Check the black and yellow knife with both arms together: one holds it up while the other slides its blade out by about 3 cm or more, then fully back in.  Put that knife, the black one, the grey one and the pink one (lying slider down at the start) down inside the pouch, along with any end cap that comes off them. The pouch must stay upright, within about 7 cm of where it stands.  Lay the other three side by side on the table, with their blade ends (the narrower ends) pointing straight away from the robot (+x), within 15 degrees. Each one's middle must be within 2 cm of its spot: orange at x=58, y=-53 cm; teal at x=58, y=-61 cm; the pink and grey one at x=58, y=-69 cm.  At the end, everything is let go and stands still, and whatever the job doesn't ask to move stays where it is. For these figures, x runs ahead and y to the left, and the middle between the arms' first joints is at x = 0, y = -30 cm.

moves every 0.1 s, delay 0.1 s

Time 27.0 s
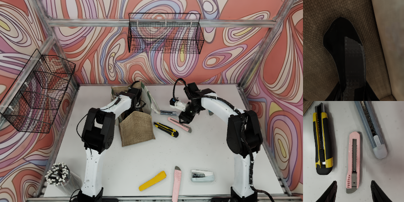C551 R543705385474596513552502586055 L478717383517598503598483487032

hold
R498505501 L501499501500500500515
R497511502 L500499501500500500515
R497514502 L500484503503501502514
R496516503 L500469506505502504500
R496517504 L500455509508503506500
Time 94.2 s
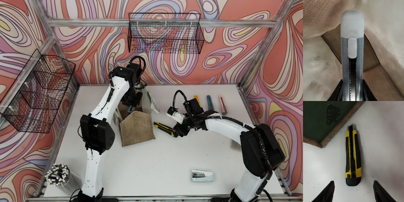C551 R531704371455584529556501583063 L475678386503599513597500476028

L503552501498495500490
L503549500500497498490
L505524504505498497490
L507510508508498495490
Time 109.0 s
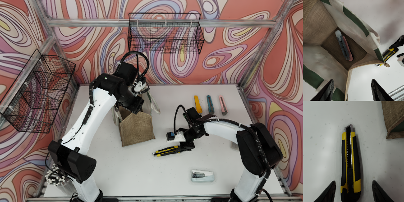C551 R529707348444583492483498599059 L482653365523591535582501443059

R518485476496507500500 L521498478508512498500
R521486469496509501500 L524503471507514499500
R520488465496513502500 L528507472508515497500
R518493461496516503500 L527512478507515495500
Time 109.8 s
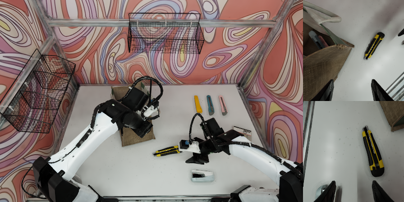C551 R539698326438578503505500600059 L492667347533589531566502425059

R508501480498516502500 L523513500506511491500
R505504495497512500500 L525513501506512490500
R503509504496509498500 L526515500507513489500
R503511504497506497500 L527526495506516490500
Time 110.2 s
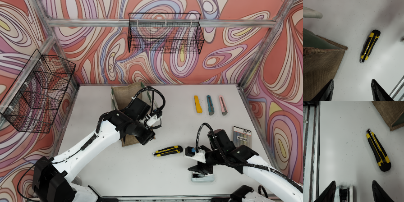C551 R541696320435576509515501599059 L496676346540587529559500419059

R503510504499505497500 L523516496505513491500
R502508504500504498500 L525514499506514490500
R502507503500503498500 L527516500506514489500
R501504503 L527525497505516490500
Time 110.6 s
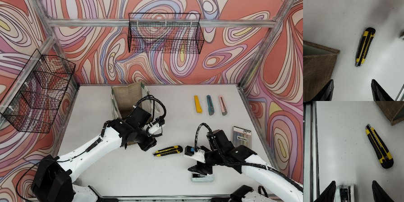C551 R541698320437577510519502598059 L500686343547585525549499413059

R500502502 L524519497504513491500
L524515500505512491500
L522513501505511492500
L521514500504511493500
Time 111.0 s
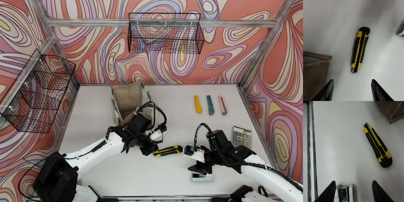C551 R541698321438577511520501598059 L503693342553582522541499409059

L519513499503510494500
L517510499502509494500
L515508499502508494500
L514507499502507495500
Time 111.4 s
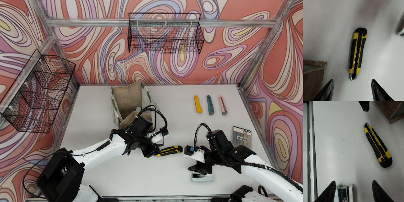C551 R542698321438577511520501598059 L506698341556580520535499406059

L513507498501507496500
L512508498501507496500
L512508497501507496500
L510507497500506496500
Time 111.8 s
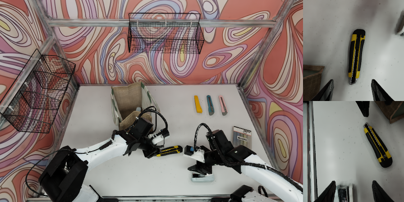C551 R542698321438577511520501598059 L507700341558579519532499405059

L509504497500505497500
L509501498500504497500
L508500498500503497500
L507501498500503498500
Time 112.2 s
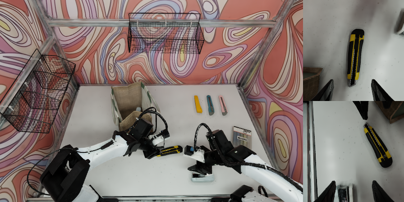C551 R542698321438577511520501598059 L508701341559578519531499405059

L507501498500503498500
L506502498500503498500
L504501499
L502500499
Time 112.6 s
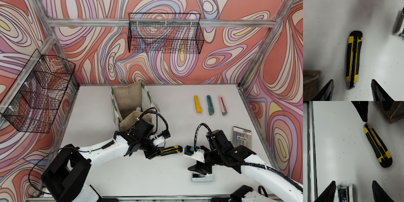C551 R542698321438577511520501598059 L509701341561577517529498404059

hold
hold
hold
hold
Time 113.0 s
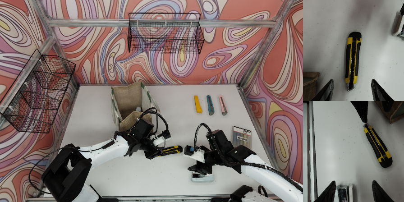C551 R542698321438577511519502598059 L510701340562577517528498404059

L506513502
L512525504500501500500
L513528505
L512525507
L512516509502500498500
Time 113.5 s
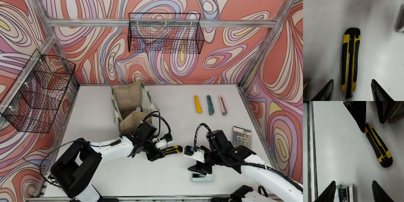C551 R542698321438577511519502598059 L512710340560579513526497403059

L512513510503500498500
L510512508
L507507506
L505505505
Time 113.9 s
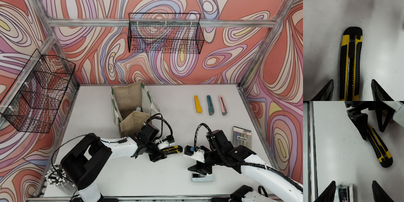C551 R542698321438577511519502598059 L515715341561578514525498403059

L504505505
L503508504
L502510504
L502510504
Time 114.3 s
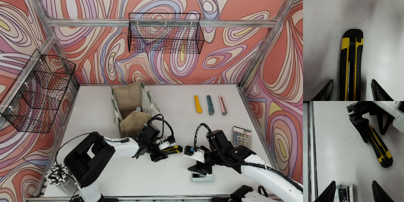C551 R542698321438577511519502598059 L517717342562577514524498403059

L503510504
L502507503
L501504503
L499501503
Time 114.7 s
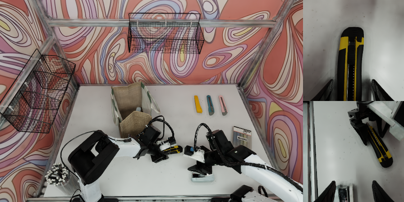C551 R542698321438577511519502598059 L518719342562577514523499403059

L499501504
L498501503
L498501503
L498502503
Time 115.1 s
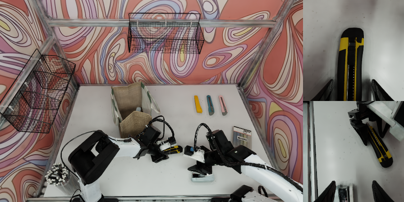C551 R542698321438577511519502598059 L518719342563577514524499403059

L498501503
L499501502
L499501502
hold
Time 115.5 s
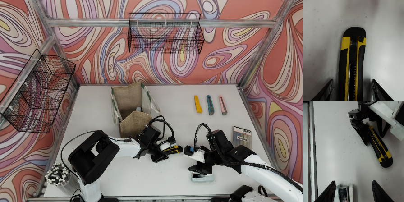C551 R542698321438577511519502598059 L518719343562577515525499403059

hold
hold
hold
hold
L500499500500500500460
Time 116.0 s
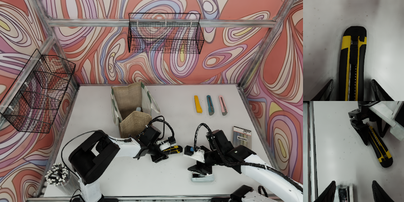C551 R542698321438577511519502598059 L517719343562577515526499403059

L501499500500500500460
L501499500500500500460
L500499500500500500465
L500499500500500500465
